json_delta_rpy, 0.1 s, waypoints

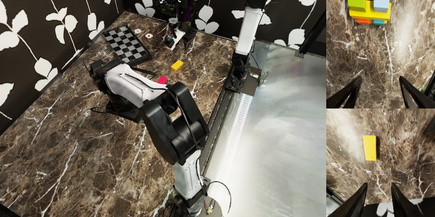R 285 -310 76, -1 0 -100, 96 -26 -1, 50. L 298 145 103, -4 -15 -99, -100 -4 5, 79. Camera 27 455 740, 24 -51 -83, -91 -42 0

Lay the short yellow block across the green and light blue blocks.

{"right": {"position": {"x": 0.1, "y": 0.3, "z": -0.5}, "rotation": {"roll": -0.1, "pitch": 0.0, "yaw": -0.1}, "grip": 0.54}, "left": {"position": {"x": -5.2, "y": 62.5, "z": 3.5}, "rotation": {"roll": -0.8, "pitch": -2.0, "yaw": -2.7}, "grip": 0.86}}
